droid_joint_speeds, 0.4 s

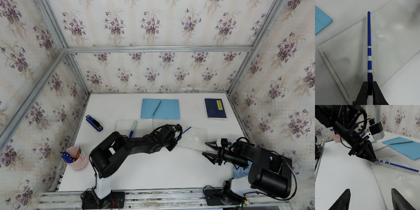R joints -28 84 27 -48 -81 -98, 210 -226 112, 43 89 -14, 89 -44 -9, 60. L joints -51 109 60 3 0 1, 301 -68 47, 44 -54 -72, -78 -62 -1, 5. Camera -129 56 882, 65 -3 -76, -3 -100 2

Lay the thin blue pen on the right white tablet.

[0.00, 0.00, 0.00, 0.00, 0.00, 0.00, 0.33, 0.00, 0.05, -0.04, 0.07, 0.00, 0.00, 0.97]
